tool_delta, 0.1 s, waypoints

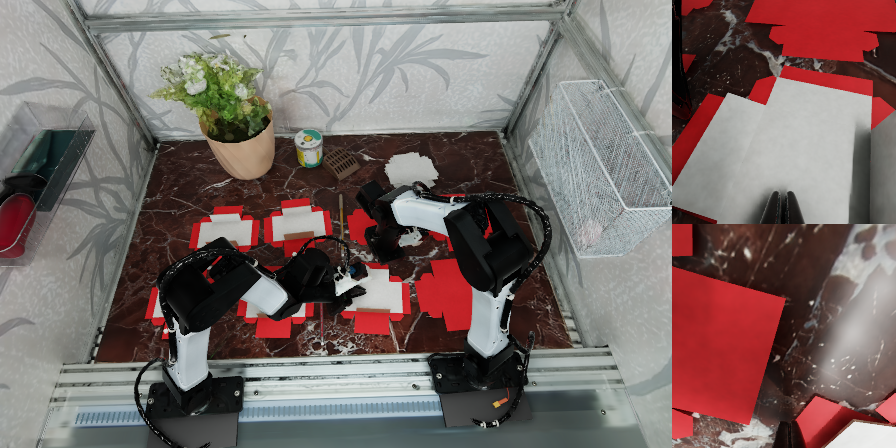R 97 883 458, -8 100 0, 35 3 -94, 0. L 46 887 370, 82 54 19, 23 0 -97, 2. Camera 903, -1 84 54, 100 2 0

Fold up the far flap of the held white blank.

R500510504497500501500 L478507500497491496499
